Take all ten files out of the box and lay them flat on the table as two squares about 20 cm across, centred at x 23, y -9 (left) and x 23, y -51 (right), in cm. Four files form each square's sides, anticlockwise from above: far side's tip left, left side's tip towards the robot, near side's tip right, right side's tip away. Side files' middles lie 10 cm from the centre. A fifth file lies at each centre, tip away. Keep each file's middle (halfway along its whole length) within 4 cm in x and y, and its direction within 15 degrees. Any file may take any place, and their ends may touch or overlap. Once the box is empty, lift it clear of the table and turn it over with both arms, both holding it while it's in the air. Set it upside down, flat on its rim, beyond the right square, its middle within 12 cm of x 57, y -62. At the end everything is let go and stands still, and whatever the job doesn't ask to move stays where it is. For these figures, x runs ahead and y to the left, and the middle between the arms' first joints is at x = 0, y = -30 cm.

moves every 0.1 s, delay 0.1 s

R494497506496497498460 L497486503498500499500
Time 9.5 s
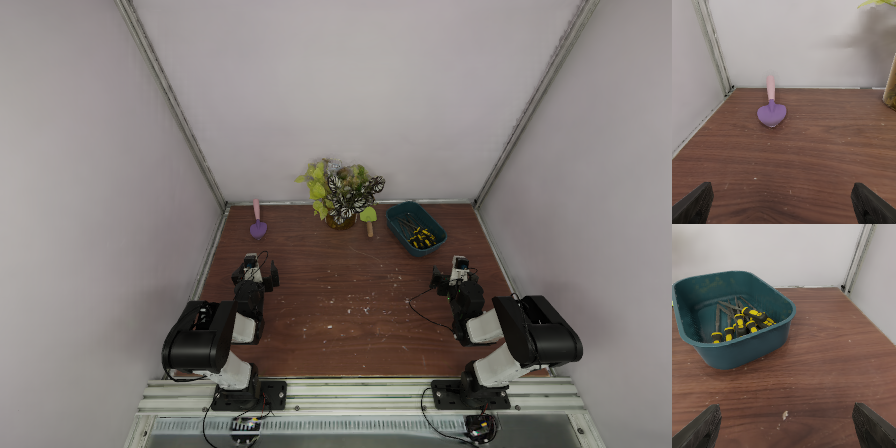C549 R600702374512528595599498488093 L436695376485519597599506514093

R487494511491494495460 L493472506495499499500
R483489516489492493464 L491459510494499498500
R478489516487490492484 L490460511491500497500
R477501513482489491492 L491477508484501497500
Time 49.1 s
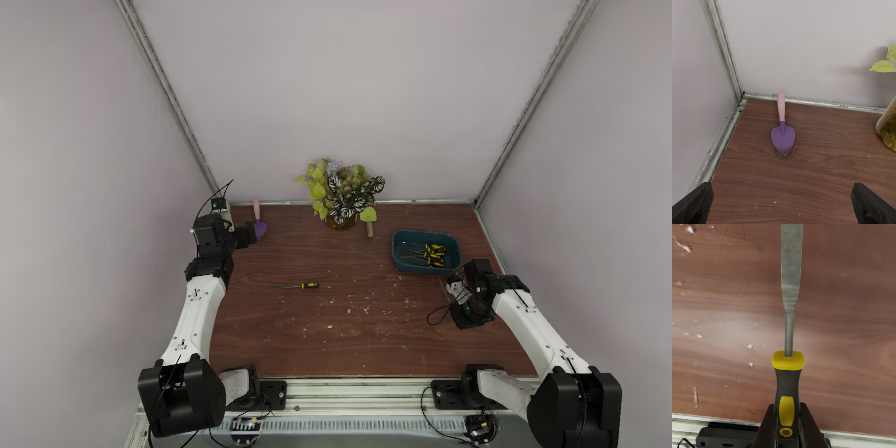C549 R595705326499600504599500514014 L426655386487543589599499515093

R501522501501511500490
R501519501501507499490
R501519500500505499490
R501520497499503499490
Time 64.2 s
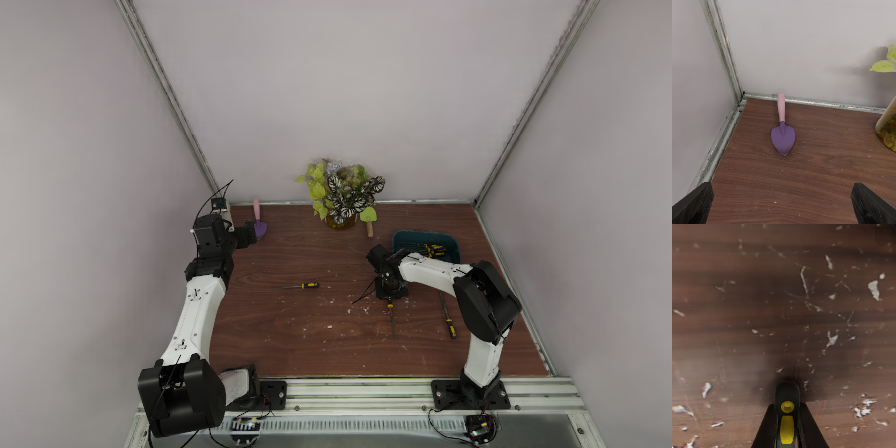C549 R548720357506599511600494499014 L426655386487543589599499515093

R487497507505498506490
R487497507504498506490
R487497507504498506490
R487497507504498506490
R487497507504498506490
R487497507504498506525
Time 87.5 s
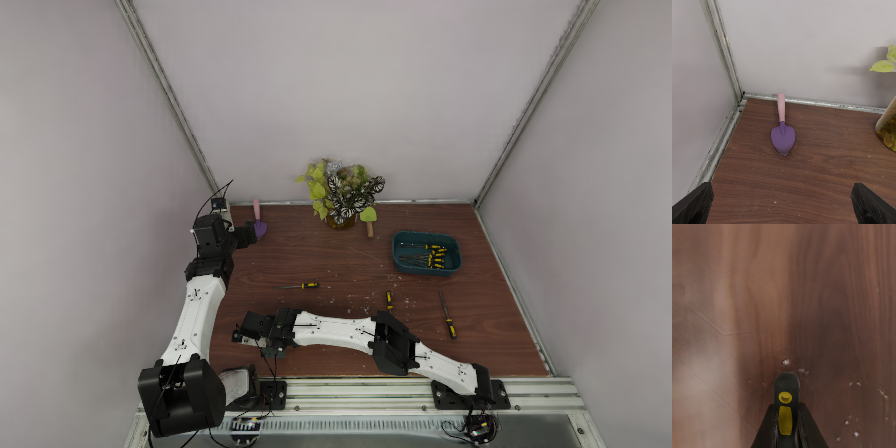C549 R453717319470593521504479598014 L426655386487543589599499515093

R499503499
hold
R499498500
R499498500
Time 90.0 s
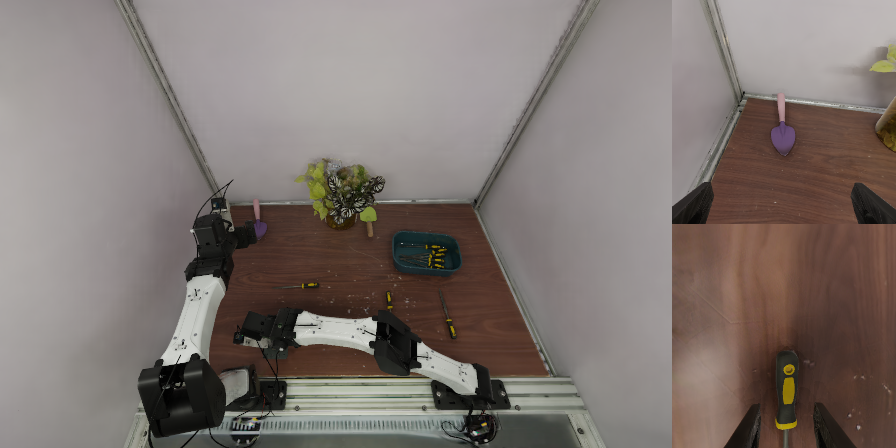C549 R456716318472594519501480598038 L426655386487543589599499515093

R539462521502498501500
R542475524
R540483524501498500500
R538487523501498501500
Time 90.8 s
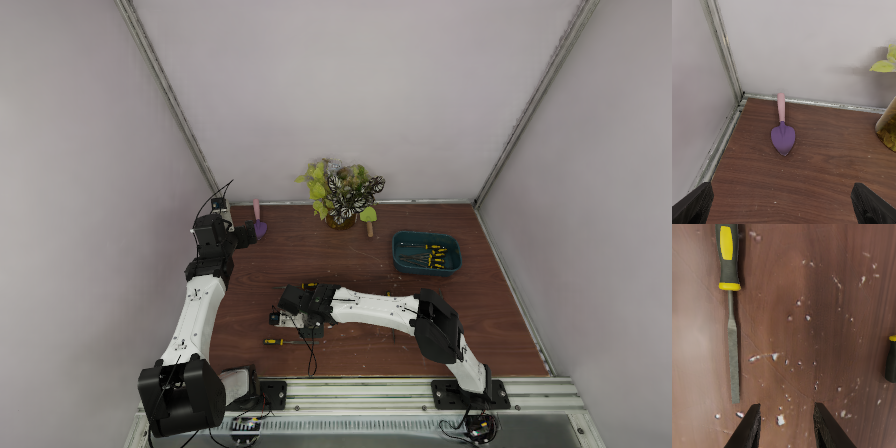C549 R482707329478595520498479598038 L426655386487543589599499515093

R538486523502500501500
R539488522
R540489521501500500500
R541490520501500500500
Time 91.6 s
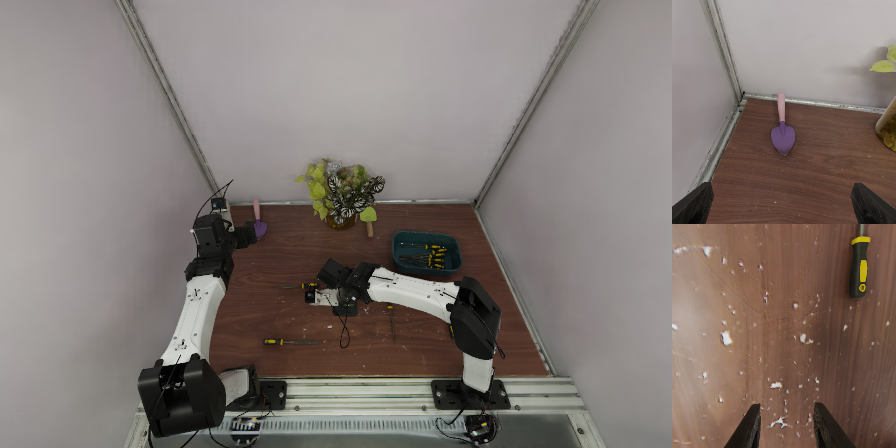C549 R505703342482596522501477597038 L426655386486543589599499515093

R544493517500502499500
R544493516500502499500
R544493516500503499500
R545495515499503499500
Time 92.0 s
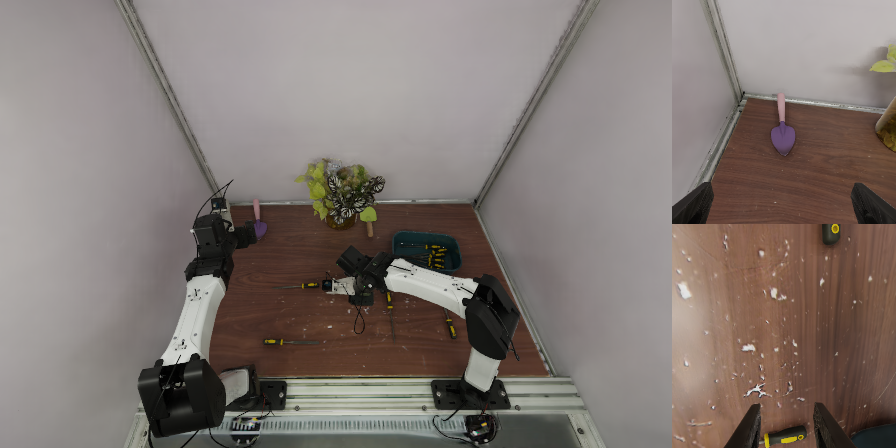C549 R520701351485596524505477597038 L426655386486543589599499515093

R545495514499503498500
R545496513498504498500
R546496512498504498500
R546496511497504498500
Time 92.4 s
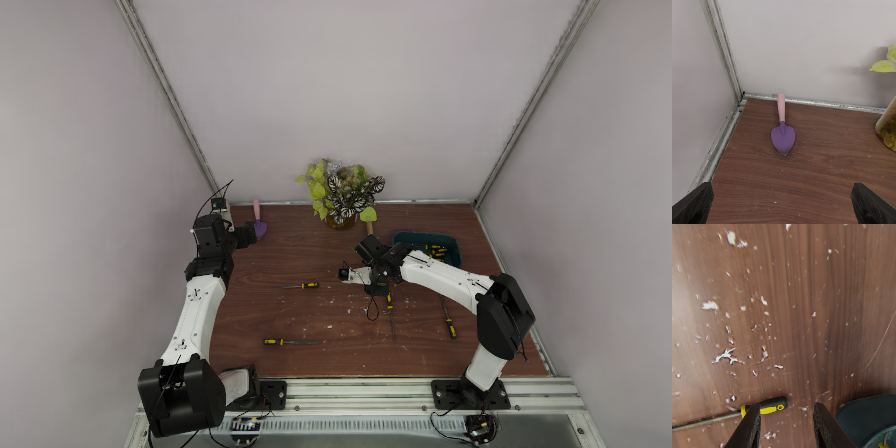C549 R531700357488596525510476597038 L426655386486543589599499515093

R546496510497504498500
R545497510497504499500
R545496510498505499500
R545496509498505499500
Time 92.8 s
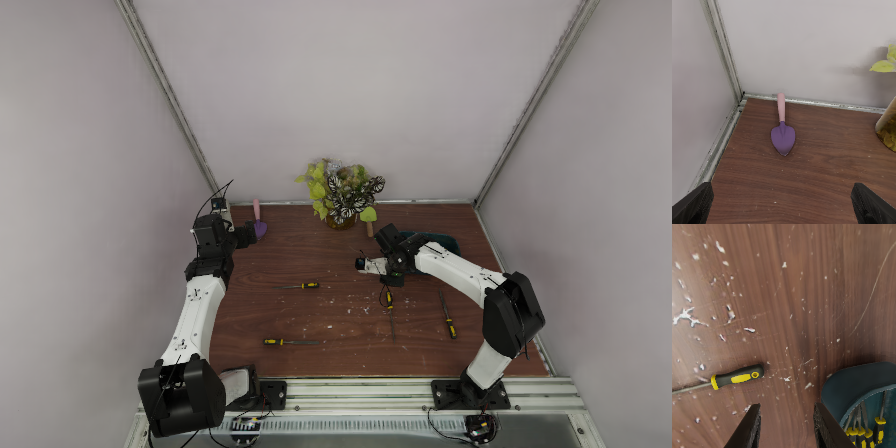C549 R544699364492597524517477596038 L426655386486543589599499515093

R544497509497505499500
R543497509497504499500
R542497510497504499500
R541497512498504499500
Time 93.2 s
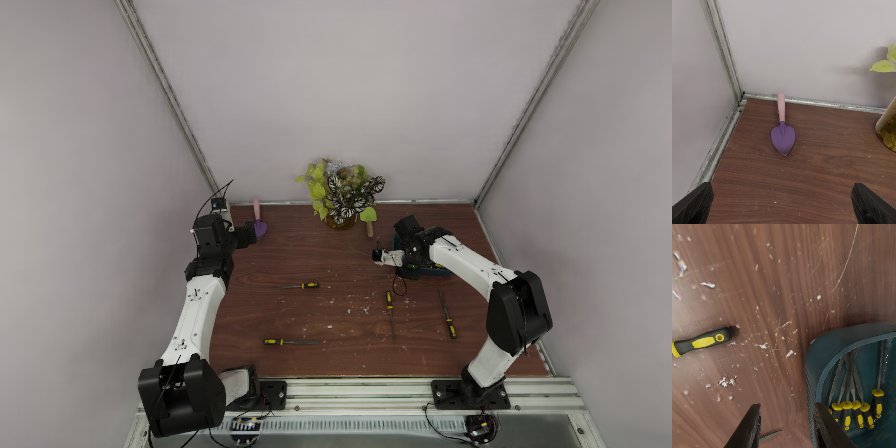C549 R558699369496597523524478595038 L426655386486543589599499515093

R540498514498504500500
R540502514497504500500
R540506514496504500500
R539509513495504500500
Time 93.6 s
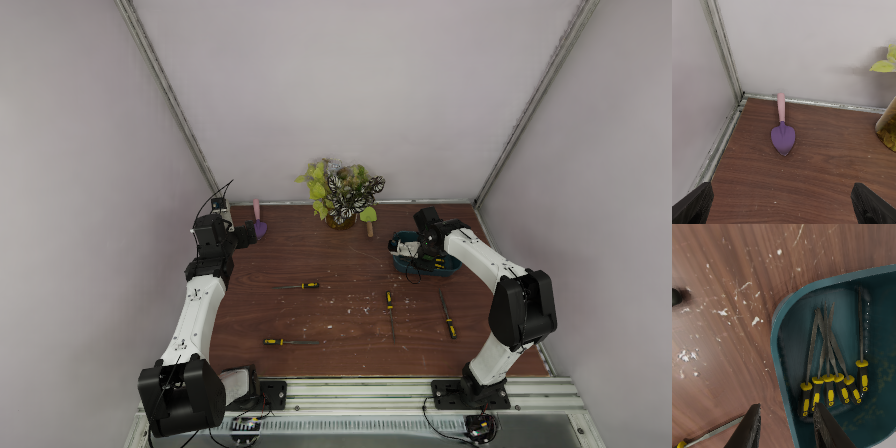C549 R573697377499597525531477592038 L426655386487543589599499515093

R539509512495504500500
R525507506496502500500
R523507505496501501500
R522507504496501501500
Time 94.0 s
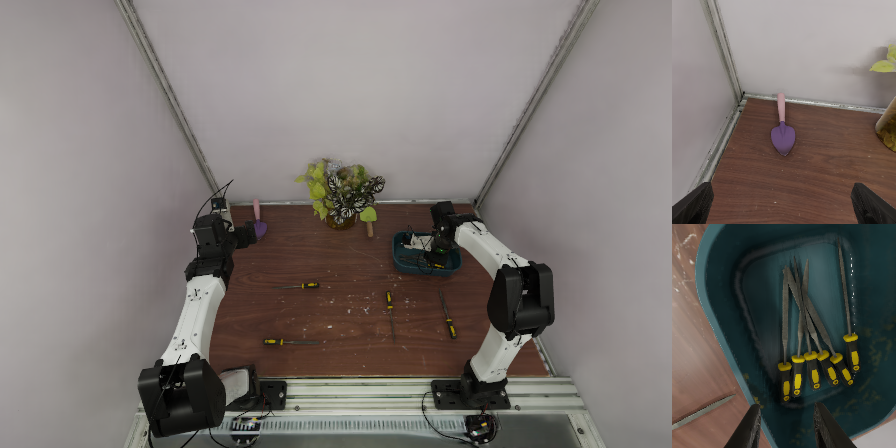C549 R585698382501597523536479591038 L426655386487543589599499515093

R523508506497501501500
R519507502497501501500
R515507501497500501500
R512505502497500501500
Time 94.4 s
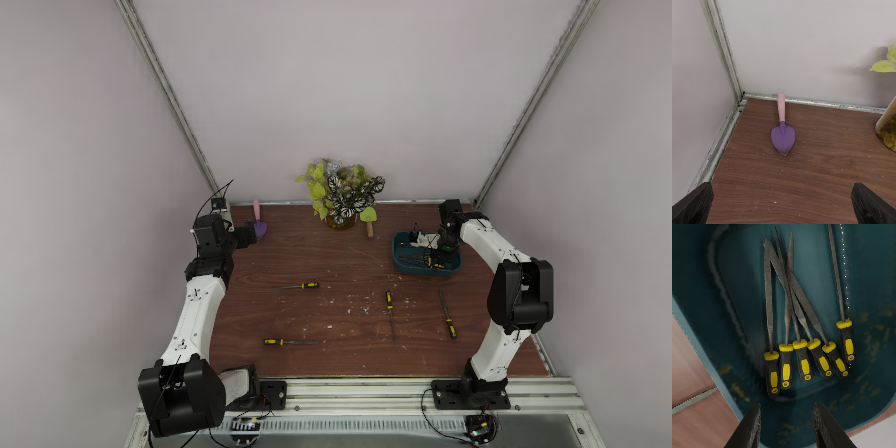C549 R591700385502598521538479590038 L426655386487543589599499515093

R512506502497500502500
R512506500497501502500
R511506498497501502500
R509506499497501501500
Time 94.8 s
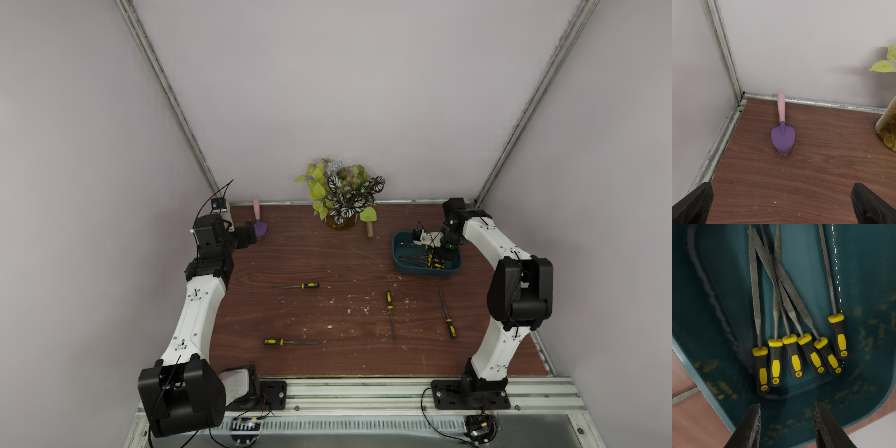C549 R594700387502598521538479590038 L426655386487543589599499515093

R509506499497501501500
R510506499497501501500
R509506497497501502500
R506505496497500502500
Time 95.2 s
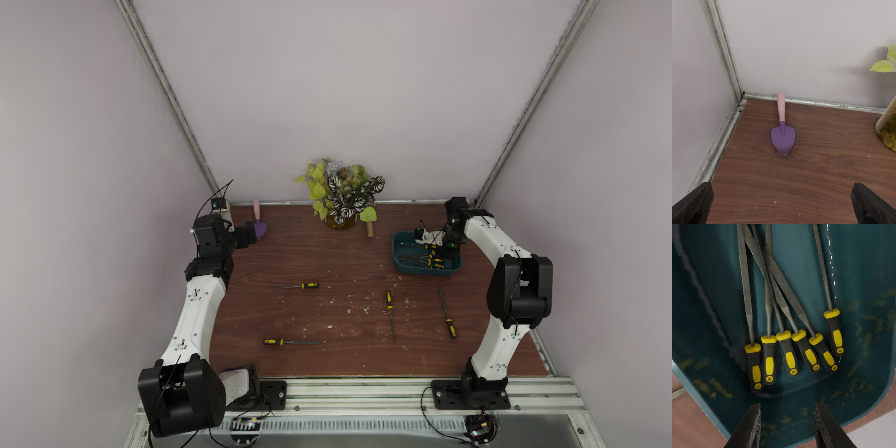C549 R596700388503598521539479590038 L426655386487543589599499515093

R503505495497500502500
R502504495497500502500
R502505495497500502500
R502505495497500502500
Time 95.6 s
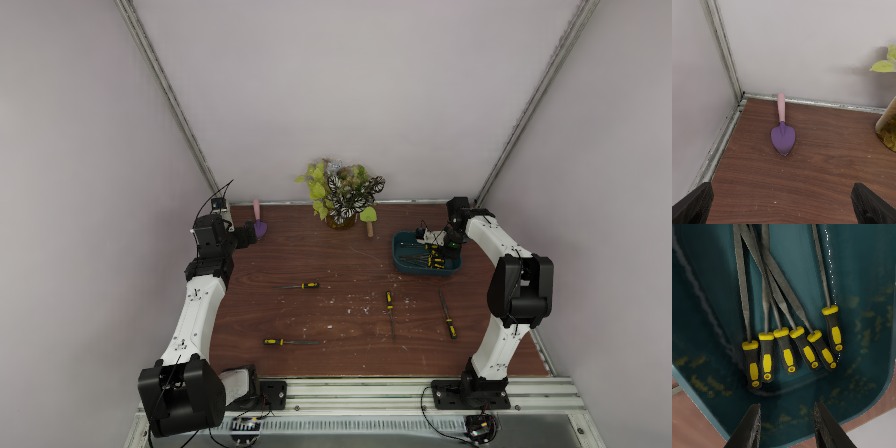C549 R597700388503598521539480590038 L426655386487543589599499515093

R501504496497500501500
R501503497
R500501498
hold
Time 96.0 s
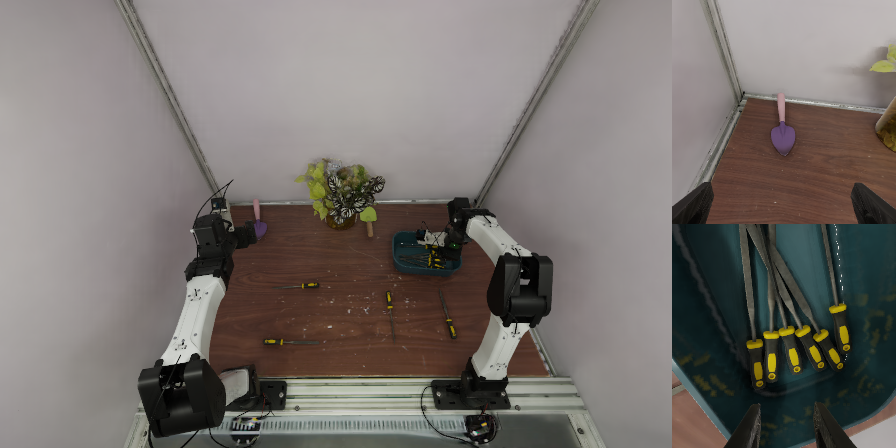C549 R597702387502598518539482590038 L426655386487543589599499515093

hold
hold
hold
R487505503499499503478
R474510506497497506478
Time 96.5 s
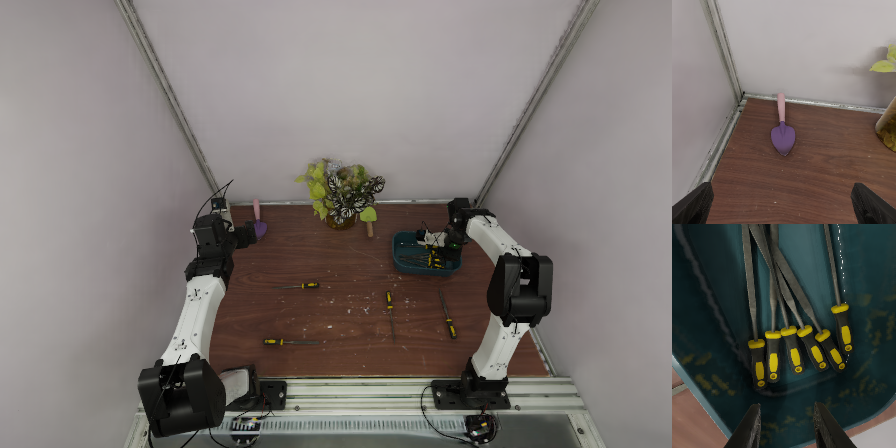C549 R597702387501598518539483591038 L426655386487543589599499515093

R476510506497498506488
R472514504496498506500
R472514502496498507500
R472513503496499507500
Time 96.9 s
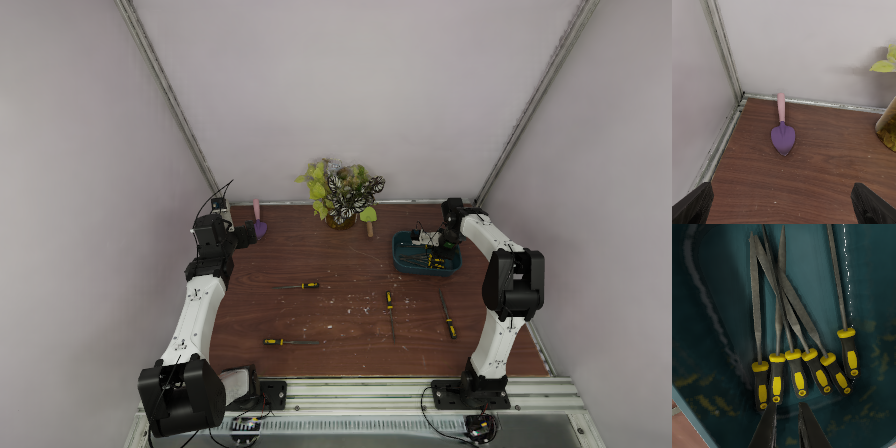C549 R592705389496599515537487592016 L426655386486543589599499515093

R478510502497499505500
R485511500497500504500
R489511498498501503500
R491513498498501503500
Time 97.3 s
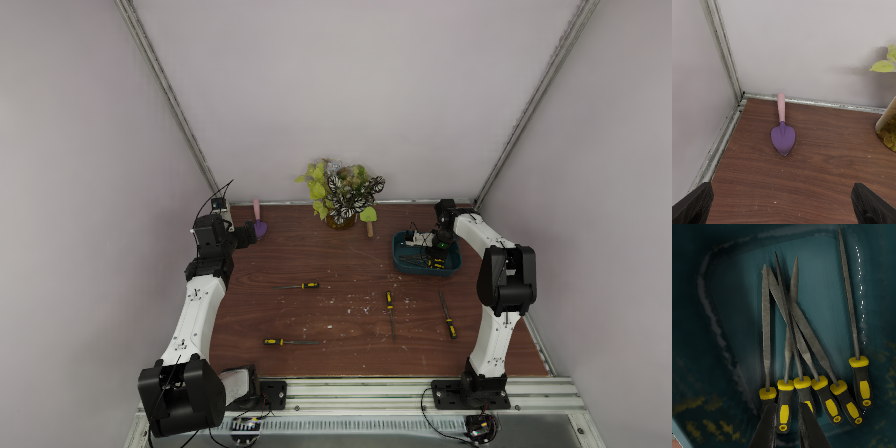C549 R587708390491599512536492593016 L426655386486543589599499515093

R492514498
R492516497
R493517495498501502500
R493517495497501502500
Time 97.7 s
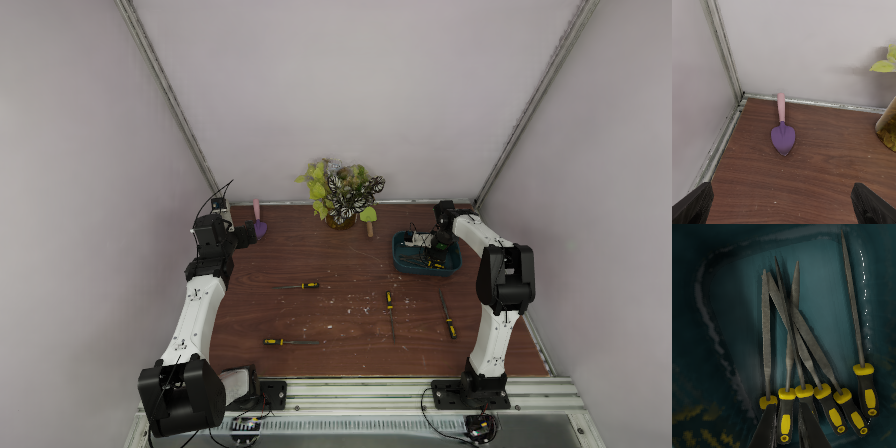C549 R586710390490599512537493593016 L426655386486543589599499515093

R493516496498501502500
R493513497
R494510496
R494508496
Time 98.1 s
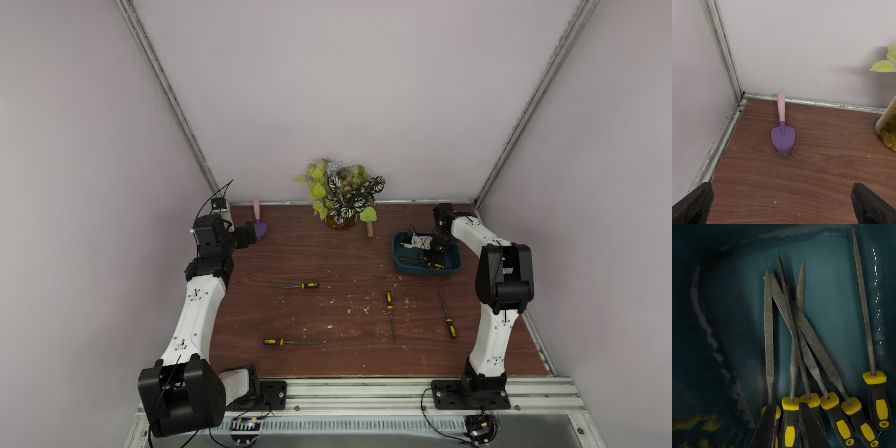C549 R586713390488599511538494592016 L426655386486543589599499515093

R494508496
R495508495
R495508495
R495507496
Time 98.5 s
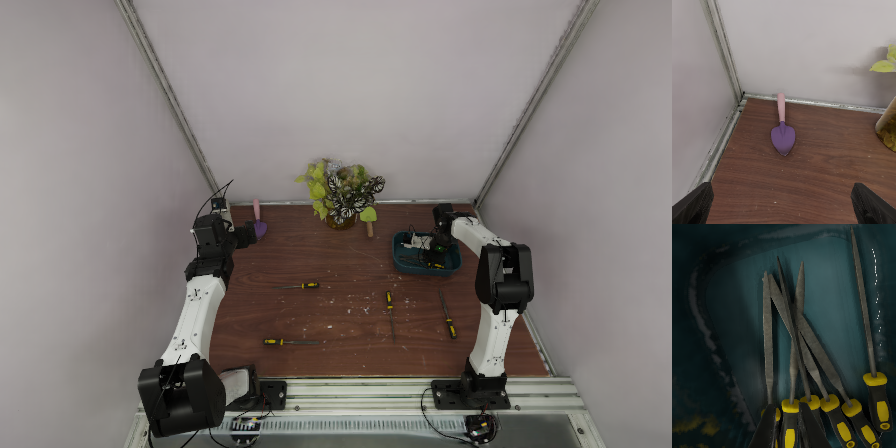C549 R586714390488599511538494592016 L426655386486543589599499515093

R496504498
R498502500
hold
hold
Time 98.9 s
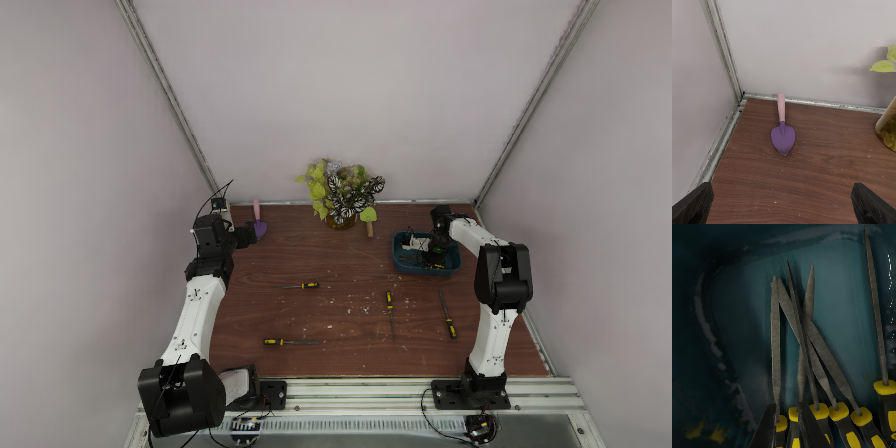C549 R584715389488599510538495592016 L426655386486543589599499515093

R500505498498500500500
R500509497497500500500
R500511497496500500500
R501510497497500500500
R501508497497500500500
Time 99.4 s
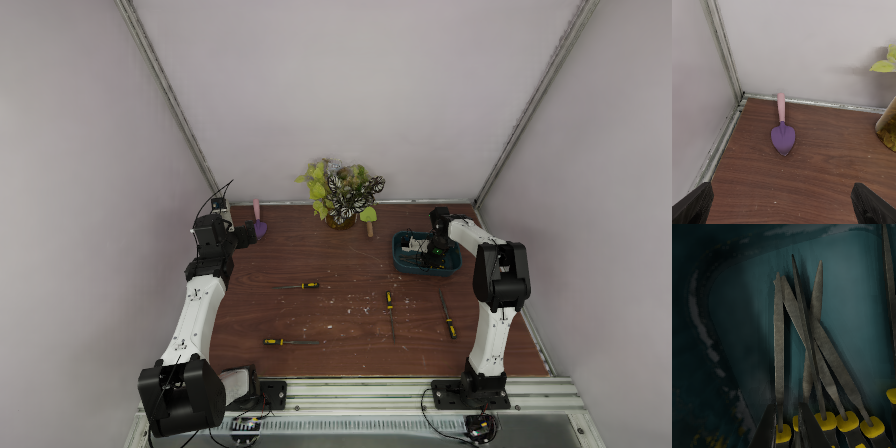C549 R584718388488599507538498592016 L426655386486543589599499515093

R501507498
R501508498497500500500
R501506498
R501503498
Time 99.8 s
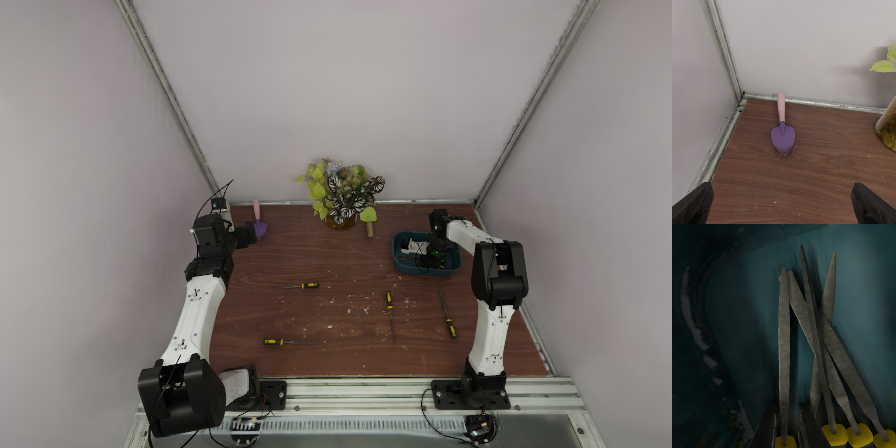C549 R584721388488599505538500592016 L426655386486543589599499515093

hold
hold
hold
R501500499499500500484
R501500499499500500484
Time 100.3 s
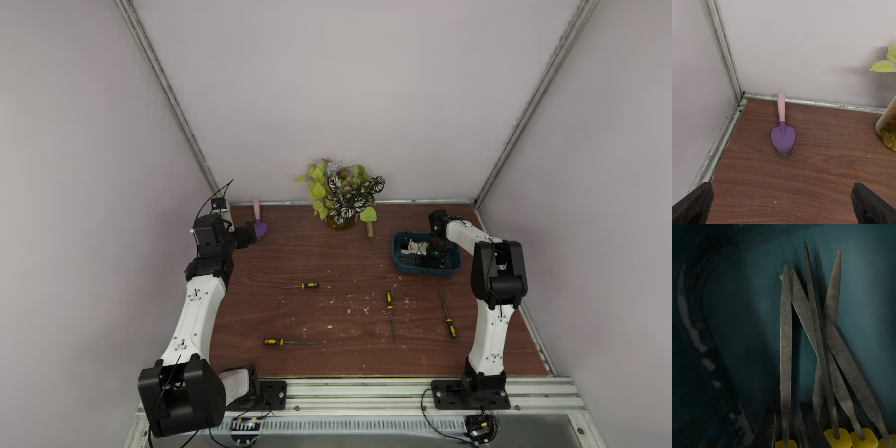C549 R584721387488599504538501592011 L426655386486543589599499515093

R501500499499500499495
hold
hold
hold
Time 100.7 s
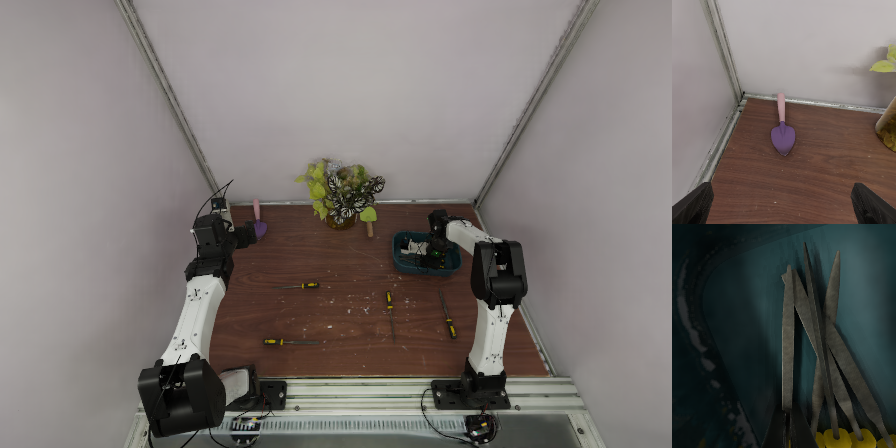C549 R584721388488599504538501592005 L426655386486543589599499515093

hold
hold
hold
hold
R502477499
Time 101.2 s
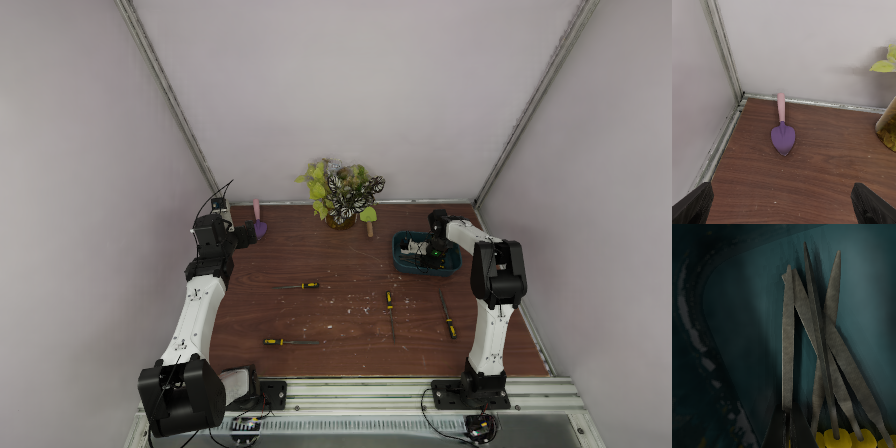C549 R584721387488599504538501592005 L426655386486543589599499515093

R503454499
R502434500504497501496
R500423499508495502496
R490430492509491503496
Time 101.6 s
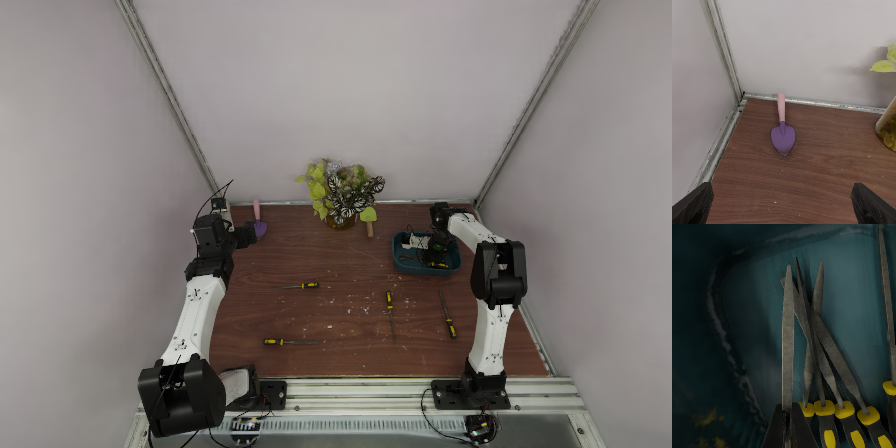C549 R584712388488599502538503593005 L426655386486543589599499515093

R480438489510487504496
R467457487509483505496
R457472486509480505496
R453481488510479506496
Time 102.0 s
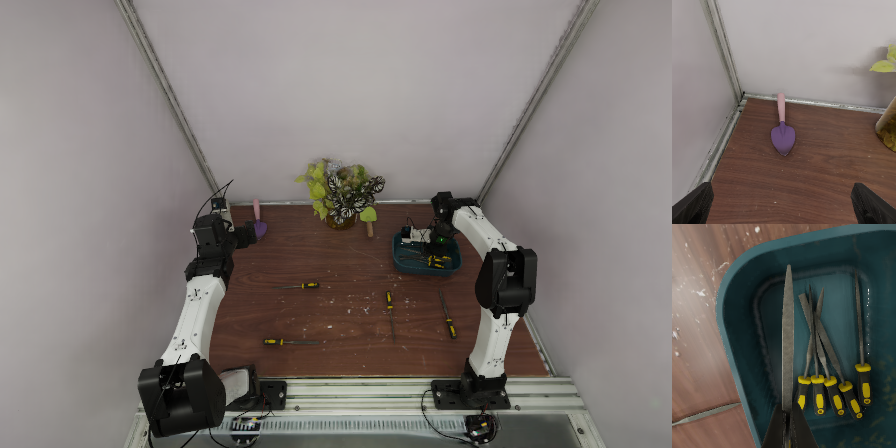C549 R579698385486599506527498596005 L426655386486543589599499515093

R454486488511480506496
R455486492513480507496
R455485495514480508496
R453484497515480509496
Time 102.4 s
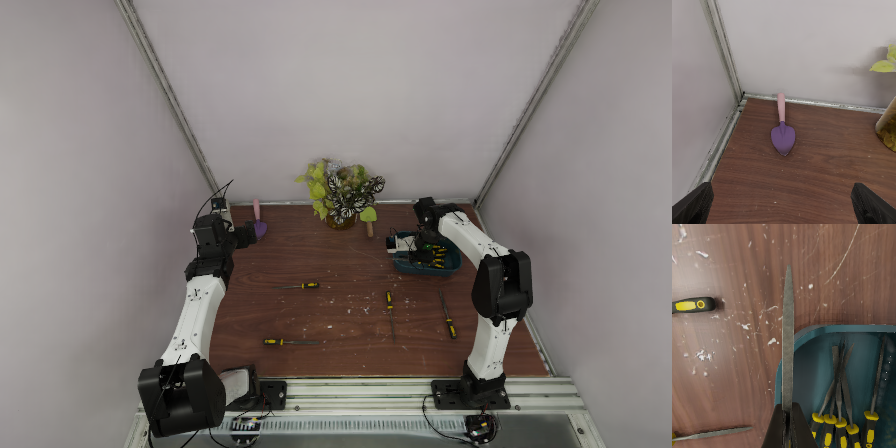C549 R565699378482598504507497600005 L426655386486543589599499515093

R453484497515480509496
R452484496515480509496
R452483496514480509496
R452483496514480510496
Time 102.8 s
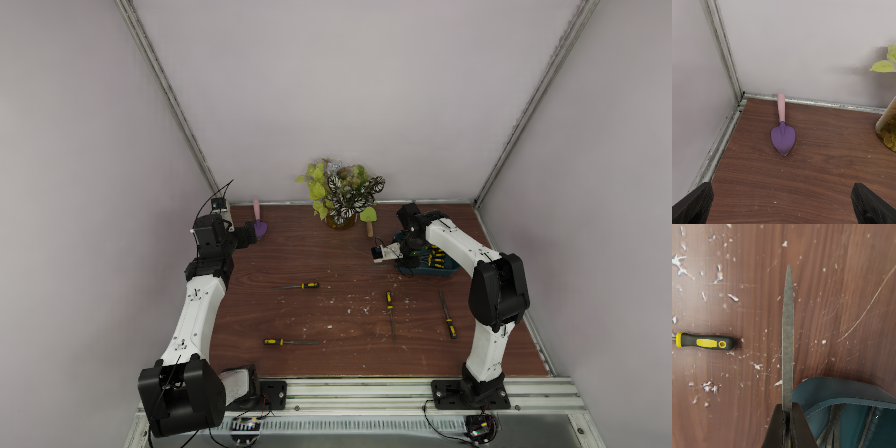C549 R551700374477597506487491599005 L426655386486543589599499515093

R452483495514480511496
R452484494513479511496
R450484493513479511496
R461483497512484510496
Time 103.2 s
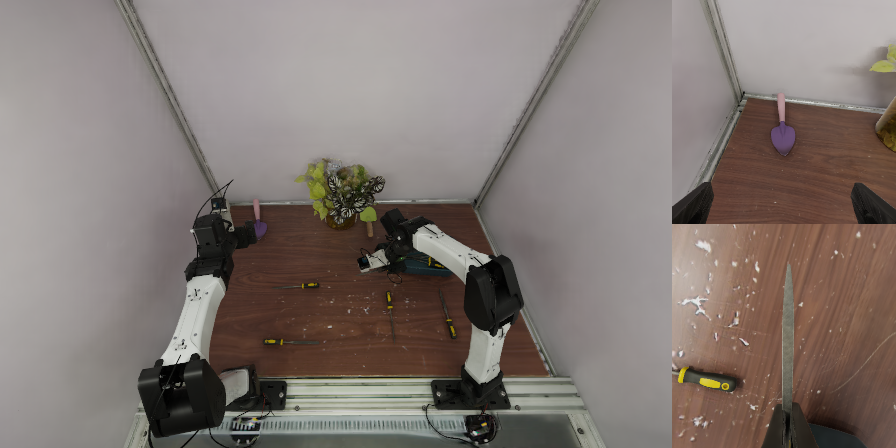C549 R540700371472596506471486595005 L426655386486543589599499515093

R460485497512484510496
R459487497511484510496
R455488495511483510496
R451490493510481511496
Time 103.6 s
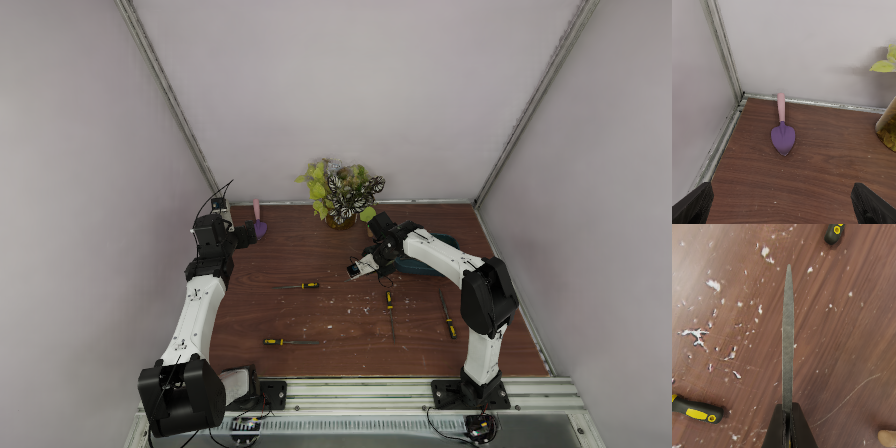C549 R527699367466594507455477586005 L426655386486543589599499515093

R449493494510481511496
R450493496509481511496
R447490496510481512496
R446487497511482513496
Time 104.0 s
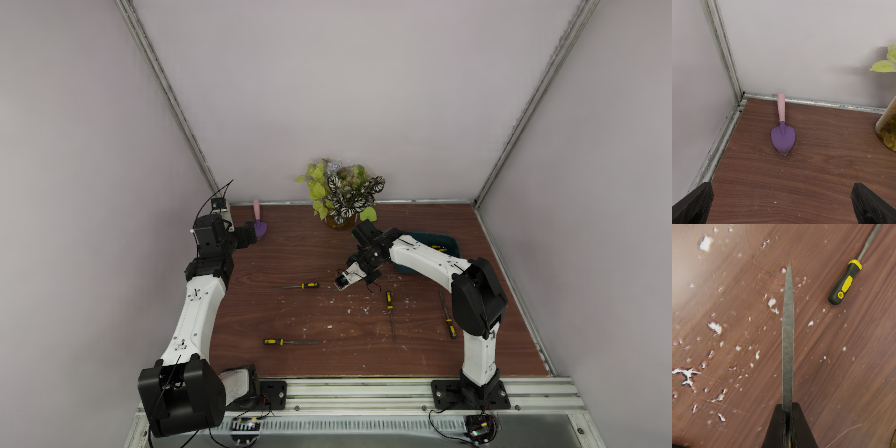C549 R514701362461592504442472576005 L426655386486543589599499515093

R446486496511482513496
R445487495510482513496
R445487495510482513496
R450487496509484513496
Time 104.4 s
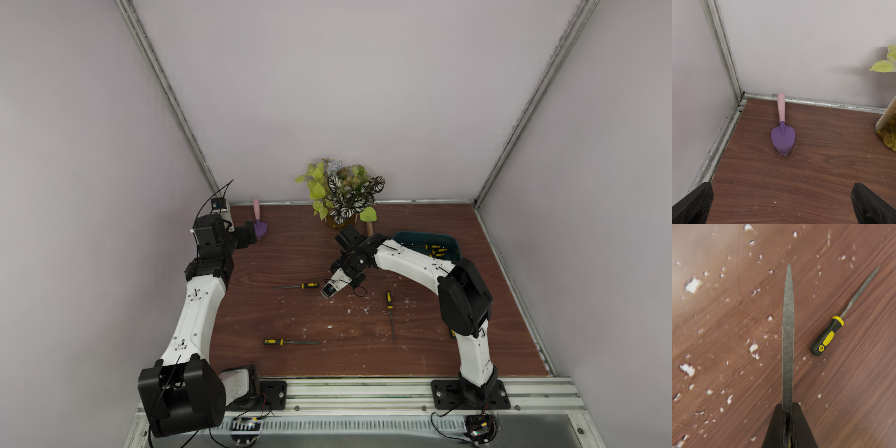C549 R500702358455589501432464564005 L426655386486543589599499515093

R451487495509484513496
R450486495509484513496
R447486494509483514496
R446486492509483514496
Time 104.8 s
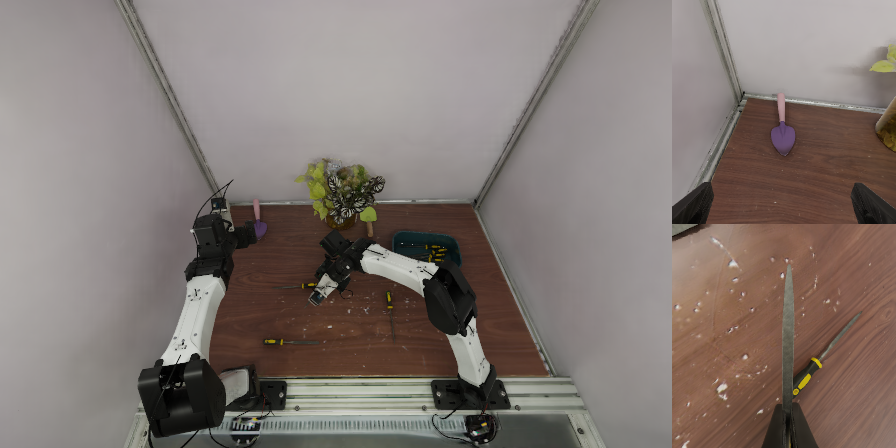C549 R489703356450587499426458553005 L426655386486543589599499515093

R446486491509483514496
R446486491509484514496
R446486491509484514496
R447486491508484514496
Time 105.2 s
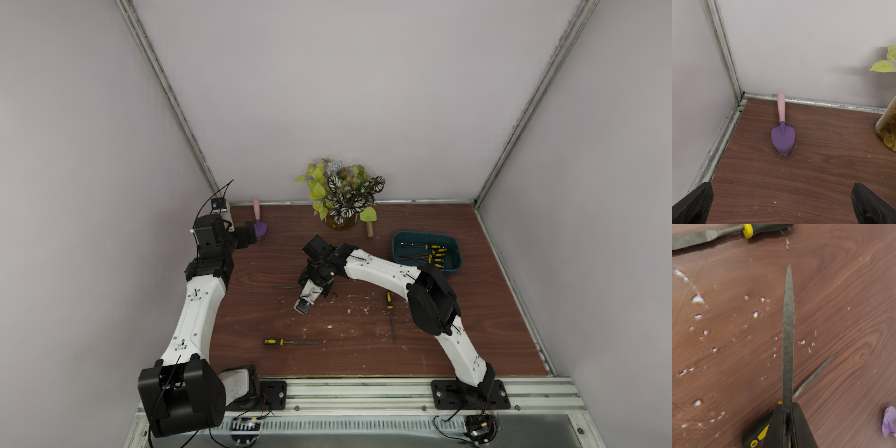C549 R473704351444583494422450537005 L426655386486543589599499515093

R447486490508484514496
R448486489508484514496
R450487488508485513496
R451489487507485513496
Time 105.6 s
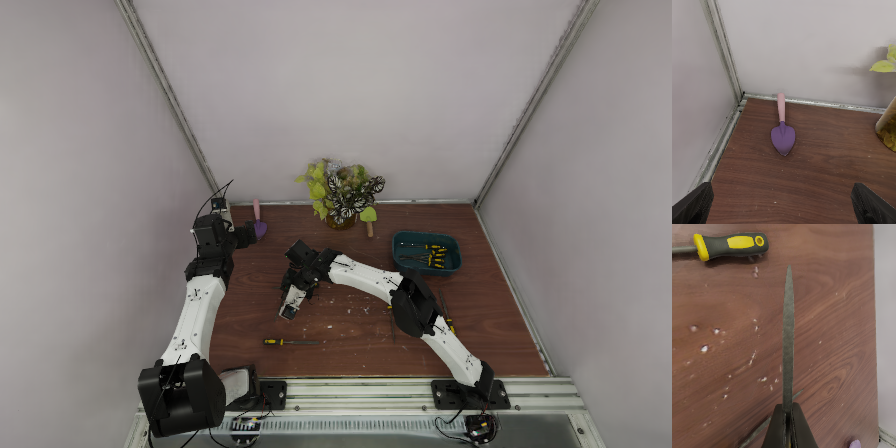C549 R458705348439578491422442522005 L426655386486543589599499515093

R454496486507485513496
R458504486507486514496
R469513488506487512496
R475513493506489512496
